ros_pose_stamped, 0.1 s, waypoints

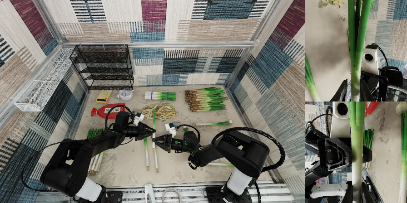R 238 36 120, 26 96 -9, -3 -9 -100, 13. L 289 49 119, 11 -93 -35, 1 -35 94, 23. Camera -45 51 798, 63 -1 -78, -4 -100 -1
right_pose: {position: {x: 0.2384, y: 0.0359, z: 0.1198}, orientation: {x: -0.733, y: 0.098, z: -0.089, w: 0.667}}
right_gripper: {position: 0.0130}
left_pose: {position: {x: 0.2891, y: 0.0494, z: 0.1193}, orientation: {x: 0.821, y: 0.034, z: 0.044, w: 0.568}}
left_gripper: {position: 0.0226}

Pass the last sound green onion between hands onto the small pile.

right_pose: {position: {x: 0.2390, y: 0.0355, z: 0.1206}, orientation: {x: -0.734, y: 0.097, z: -0.088, w: 0.667}}
right_gripper: {position: 0.0102}
left_pose: {position: {x: 0.2902, y: 0.0477, z: 0.1210}, orientation: {x: 0.820, y: 0.034, z: 0.048, w: 0.570}}
left_gripper: {position: 0.0110}
